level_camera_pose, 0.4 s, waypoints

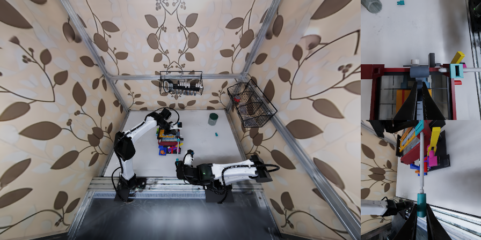R -34 728 232, -56 60 57, 72 70 -3, 16. L -62 726 464, 52 86 -2, -3 0 -100, 9. Camera 896, -2 77 64, 100 2 0
R492682308444560557572570497016 L485681366552586498497500400009

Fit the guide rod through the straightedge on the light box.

R492682311444560557572570497000 L485681366552585498496500400000
